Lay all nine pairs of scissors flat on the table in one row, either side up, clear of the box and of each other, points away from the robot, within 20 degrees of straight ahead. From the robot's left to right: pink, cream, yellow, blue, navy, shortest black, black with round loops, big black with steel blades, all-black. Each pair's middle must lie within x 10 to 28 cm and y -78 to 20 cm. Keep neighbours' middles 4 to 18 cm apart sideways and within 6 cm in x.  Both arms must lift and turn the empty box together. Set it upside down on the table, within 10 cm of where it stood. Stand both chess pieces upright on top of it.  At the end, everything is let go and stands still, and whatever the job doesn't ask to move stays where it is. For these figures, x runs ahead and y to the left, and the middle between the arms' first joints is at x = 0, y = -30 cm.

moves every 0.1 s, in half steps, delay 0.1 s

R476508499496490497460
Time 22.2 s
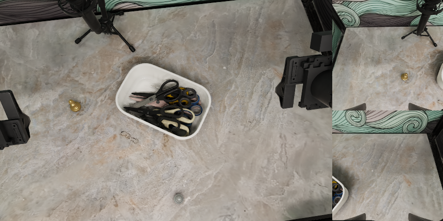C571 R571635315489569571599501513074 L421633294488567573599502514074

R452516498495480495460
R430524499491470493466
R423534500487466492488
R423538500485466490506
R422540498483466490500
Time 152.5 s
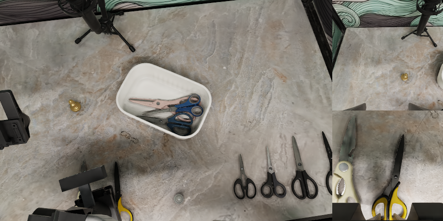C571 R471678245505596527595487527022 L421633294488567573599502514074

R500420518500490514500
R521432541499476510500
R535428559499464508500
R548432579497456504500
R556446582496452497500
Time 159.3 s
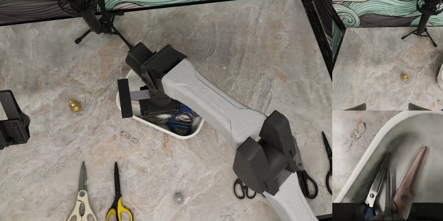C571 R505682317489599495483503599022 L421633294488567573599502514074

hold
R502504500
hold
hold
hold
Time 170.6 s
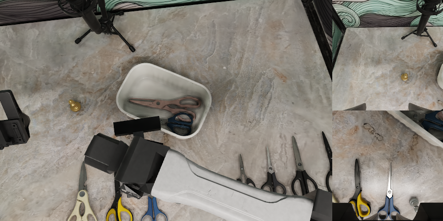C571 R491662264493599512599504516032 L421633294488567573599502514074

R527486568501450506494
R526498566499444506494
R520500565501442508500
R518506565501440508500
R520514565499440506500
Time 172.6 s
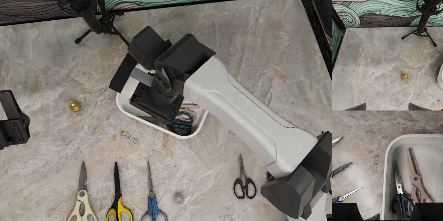C571 R500658304468595497536515592026 L421633294488567573599502514074

R511528522494482499500
R512528520494484497500
R510528515494488497500
R509528511492494497500
R509528507492496497500
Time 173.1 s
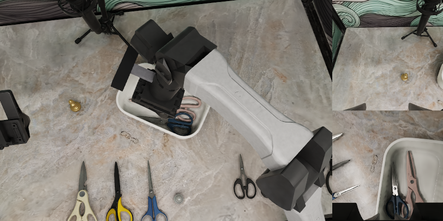C571 R500658306467594495528515595026 L421633294488567573599502514074

R509530507492498497500
R509530505493498495500
R509530505493500495500
R509526505493500495500
R506514501
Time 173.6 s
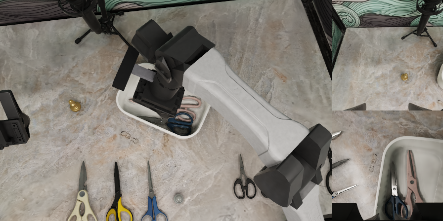C571 R501660307468595493528517595026 L421633294488567573599502514074

R502504500
hold
R498496500
hold
hold
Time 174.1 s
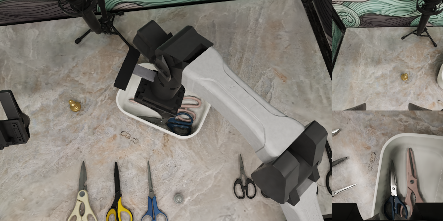C571 R501661308469595491527518595026 L421633294488567573599502514074

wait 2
R498520502
R496540503497498496500
R494560501493498493500
R494574501491498491500
R492576503493498493500
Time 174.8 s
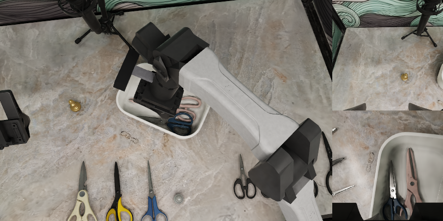C571 R501666308470595490528519594026 L421633294488567573599502514074

R492568501493498493500
R495552495493498493500
R497546494497498496500
R497538496
R501534494
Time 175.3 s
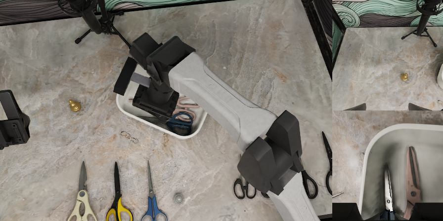C571 R500677310473595487528521594026 L421633294488567573599502514074

R505526491
R501518492
R499516494
R499518494
R501514494
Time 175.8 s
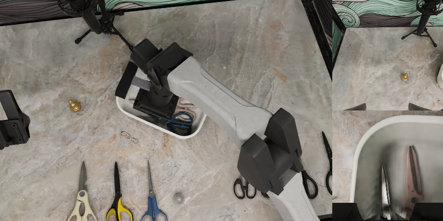C571 R500681310473595487528521594026 L421633294488567573599502514074

R499514494
R497514496
R497512496
R499512496
R499512496
R499514496
R499512496
R501512494
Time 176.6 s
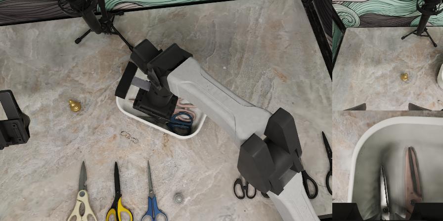C571 R499682310472595487528521594026 L421633294488567573599502514074

R503512494
R501510494
R501506496
hold
hold
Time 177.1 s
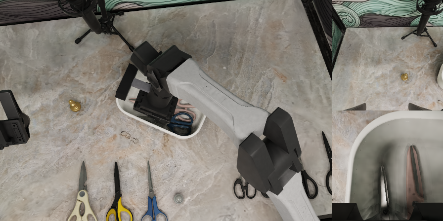C571 R500684309473595486528521594026 L421633294488567573599502514074

hold
hold
R500500502500500500475
R500500502500500500475
R502500502500500500488
R502500502500500500488
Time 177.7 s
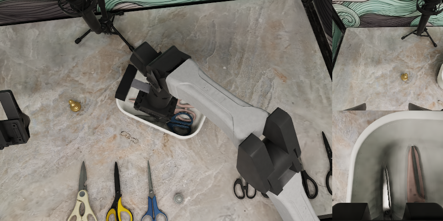C571 R499684309473595486528521594013 L421633294488567573599502514074

R502500502500500500488
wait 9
R497484506
R495468509
R490438517507502505490
R487408520513504512490
R487376519519506521490
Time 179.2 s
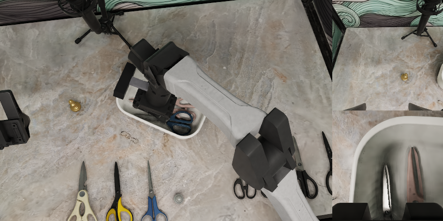C571 R499681310474595485527522594012 L421633294488567573599502514074

R490356517525508525490
R500340502526518530490
R509328491528526532490
R527366465517540524490
R539416447504550515490
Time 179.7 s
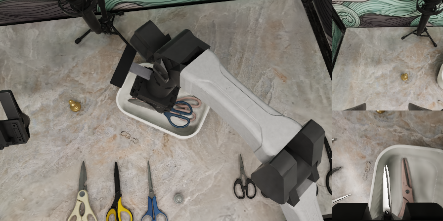C571 R497661311462592499530513595012 L421633294488567573599502514074

R549462432493558507490
R552482430487560504490
R550478428489562505490
R545468431493562507490
R541464431495562509490
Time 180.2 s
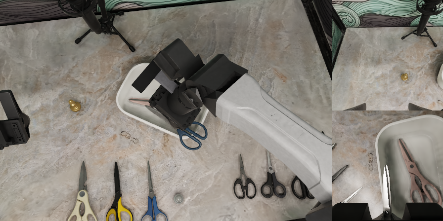C571 R508659299462592507557518580012 L421633294488567573599502514074

R540468429495562509490
R542474429493562509490
R541478431493564509490
R539478433493564509490
R539480433493564509490
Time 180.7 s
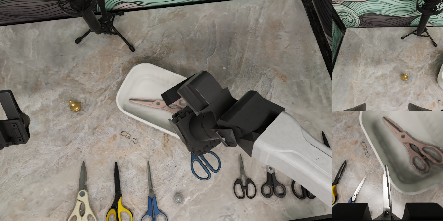C571 R517658284465592514581522555012 L421633294488567573599502514074

R539486435493564509490
R539494437495564509490
R534514444495558509490
R529532451497554510490
R521550464497544508490
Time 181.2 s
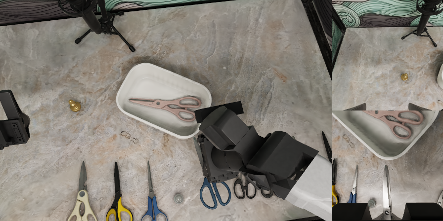C571 R525661271470593521594525524012 L421633294488567573599502514074

R516558474497534506490
R508536487499524506490
R508530489501518506490
R501526494505514509490
R503530490503510506490
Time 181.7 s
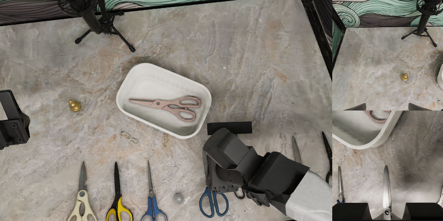C571 R528673267473594523596526509012 L421633294488567573599502514074

R505522491501510506490
R503516496503508506490
R501514496503506506490
R501512496501506504490
R501512496501506504490
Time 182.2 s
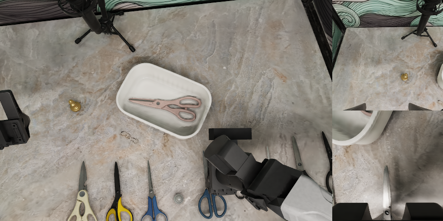C571 R529679266472593524596527507012 L421633294488567573599502514074

R500512498501506504490
R503514496500506502490
R503512494
R501506496502506502490
R500500498501506504490
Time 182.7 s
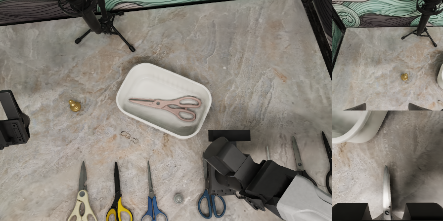C571 R529682266473593524596526506012 L421633294488567573599502514074

R500498498501504504490
R500498498501504504490
R500498498501504504490
R500496498501504504490
R498492500
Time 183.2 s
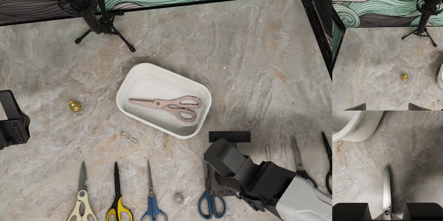C571 R529683265473593524596526505012 L421633294488567573599502514074

R496490501
R496494501
hold
hold
hold
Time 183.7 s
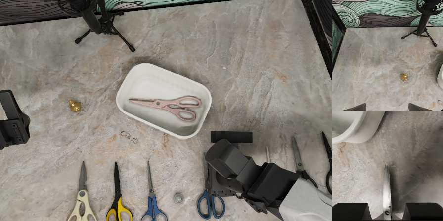C571 R529682265472593525596528504012 L421633294488567573599502514074

hold
R502506498500496500490
R504512497500492500490
R507512495500492498523
R504508497498492498523
R502502498498494500520
R506504499
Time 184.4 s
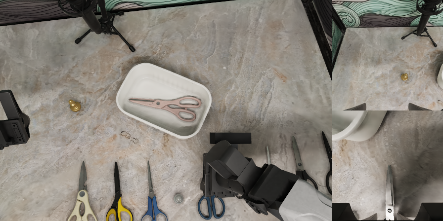C571 R528683265469592525595530506035 L421633294488567573599502514074

R511494495499496496500
R515482492
R520456488
R515432490
R508402499505498505500
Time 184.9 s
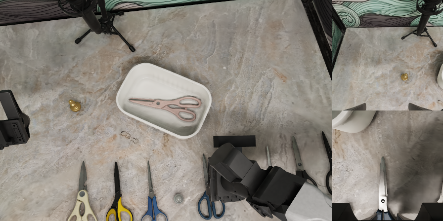C571 R533681261473594521596526507034 L421633294488567573599502514074

R501384506509496509500
R480386530511488510500
R465396548511482508500
R455428567509468505500
R454458573508456501500
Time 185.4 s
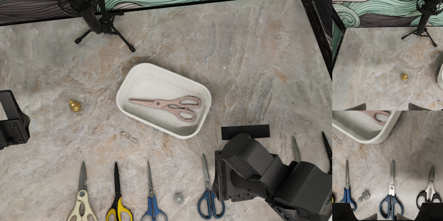C571 R532661265470592525595528513034 L421633294488567573599502514074

R458484571508448501500
R456492571510442501500
R454492573512440504500
R452492574511438506500
R452494576513438506500
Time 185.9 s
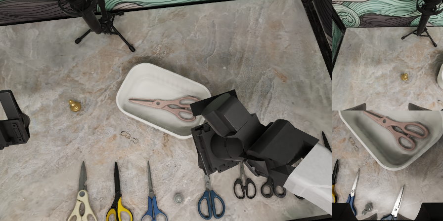C571 R524659279465592520588524541034 L421633294488567573599502514074

R451496578513438508500
R451496578513438508500
R453498581513440508500
R455498579511440506500
R458500575512440504500
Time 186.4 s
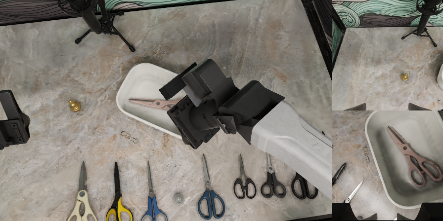C571 R514659294458590512567522571034 L421633294488567573599502514074

R456502577511438506500
R457504577511440506500
R470504557509456505500
R473506553509460505500
R476504547505462505500
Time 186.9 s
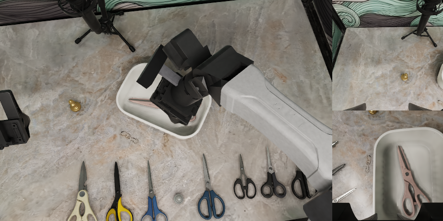C571 R507660306455589504540517590034 L421633294488567573599502514074

R471504555507464507500
R481508540503472504500
R485508534503476504500
R486508532501478504500
R486508532501482504500
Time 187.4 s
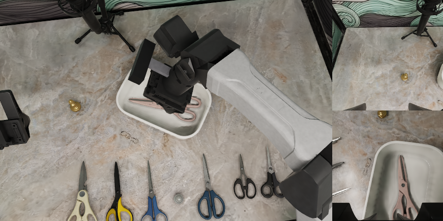C571 R503660313454589499523513596034 L421633294488567573599502514074

R488510531501484504500
R490510527501486504500
R490510527499486504500
R490510527499486504500
R491512525499488504500
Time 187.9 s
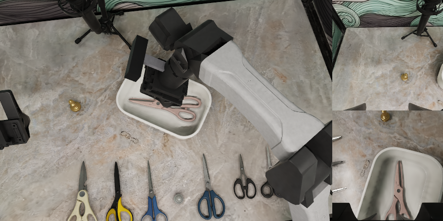C571 R501660316454589496514511598034 L421633294488567573599502514074

R494512517497492504500
R498512512497494504500
R499510510
R501512510
R501512510
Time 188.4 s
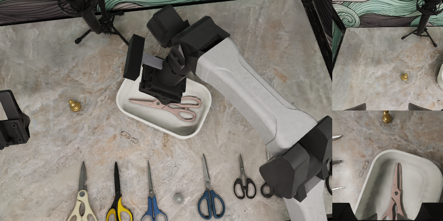C571 R500660318454588495509510599034 L421633294488567573599502514074

R501510508
R499506504
hold
hold
hold
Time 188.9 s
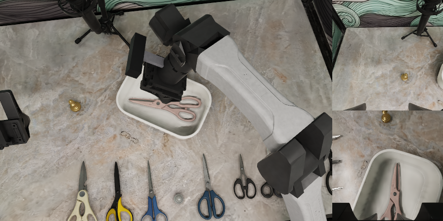C571 R500661319453588494509512599034 L421633294488567573599502514074

hold
hold
R498520502499502494500
R495538505495504491500
R495556507494508487500
R495564505494508483500
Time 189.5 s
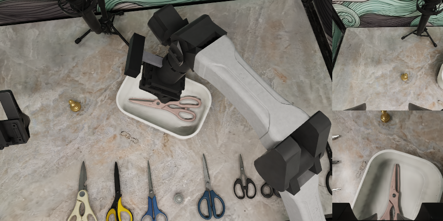C571 R499664320453588492509513599034 L421633294488567573599502514074

R495562507494510483500
R495552509498510484500
R496534503500508486500
R498530498499506490500
R498526498501504492500
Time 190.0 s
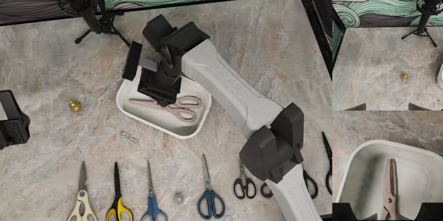C571 R499676322460591490514517597034 L421633294488567573599502514074

R498528498501502492500
R501534494499502492500
R501538494499502492500
R501538492499502492500
R503538490497502492500
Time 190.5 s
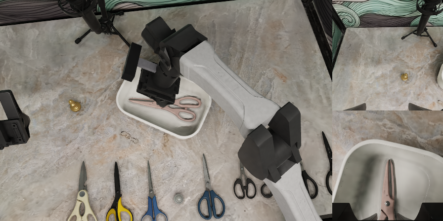C571 R498678323460591490515517598034 L421633294488567573599502514074

R503534490497502492500
R501530492499502492500
R499530496499502492500
R499526494499502492500
R499524494499502492500
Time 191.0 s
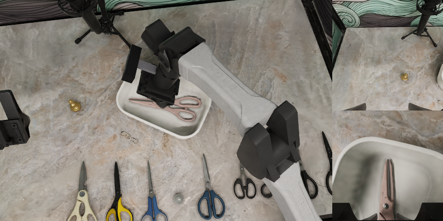C571 R498681323461591490515517597034 L421633294488567573599502514074

R499512496
R497506496
R497504496
R497504496
R497504496
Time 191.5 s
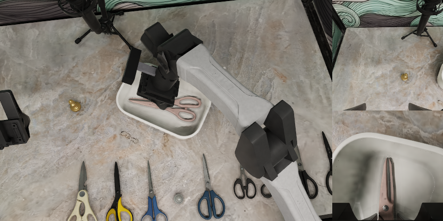C571 R499683322462592489515518597034 L421633294488567573599502514074

R500504500
hold
R502504502
hold
hold
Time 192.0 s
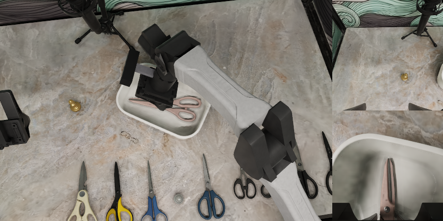C571 R498683322464593490516517597034 L421633294488567573599502514074

R502502498498500502466
R502502500500500502466
R502502498498498500477
R503504496498498500477
R500502498500498500478
hold
R502502498
R502502498
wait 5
R500502498
R500502498
R500502498
hold
hold
R498486502502500502490
R494468503505500505490
R491440507509502509490 L486500496500496500460
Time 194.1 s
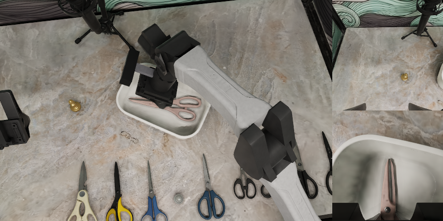C571 R498683322463593490516517597023 L421633294488567573599502514074

R489410511514504514490 L473500492500490500460
R489406511516504516490 L475500493500490500460
R487378510519506521490 L469500492500490500463
R487358508523508523490 L463500489500488500484
R489350507523508525490 L457500488500486500500
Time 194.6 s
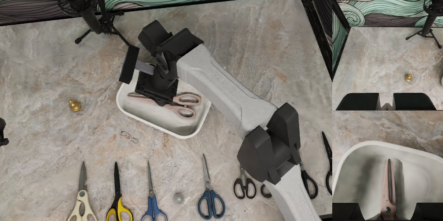C571 R497677323460592494516513598023 L416633293485567573598502519000

R490350503523510525490 L457500486500486500500
R488354498521510525490 L457500486500486500500
R489362494519512525490 L459500487500486500500
R471386476511518524490 L459500487500486500500
R453408457505526523490 L457500486500484500500
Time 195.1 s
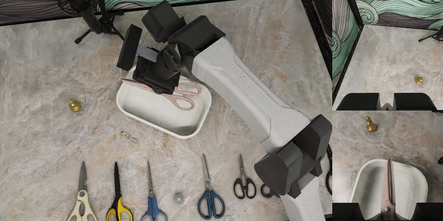C571 R495658324450587507521504598023 L408633291477567571596502529000

R440432436496530518490 L471500490500490500500
R435448425490534515490 L485500494
R437454429488538515490 L494500497
R444452436490542515490 L494500497
R447446441490544515490 L496500497
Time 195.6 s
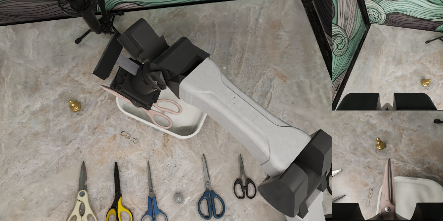C571 R482656313446583511534510593023 L404633290474567569594502534000

R447444441490544515490 L496500497
R443444440490544517490
R441450440490542517490
R443456440490542517490
R443460442489542519490
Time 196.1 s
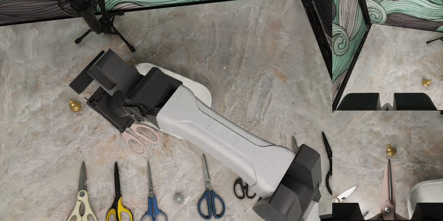C571 R470658300446583516553519583023 L403633290473567569594502535000

R445466444489542519490
R447466445489542519490
R445468446489542519490
R442470448487542519490
R440474448487540519490
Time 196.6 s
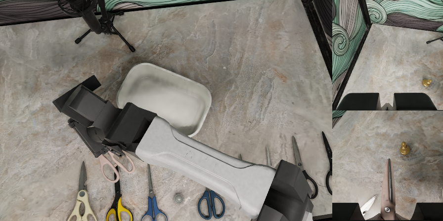C571 R458662288445581521567528568023 L403633290473567569594502535000

R440486450488540517490
R440500450486540514490
R438514449484540512490
R436520451482540512490
R432512453484540514490
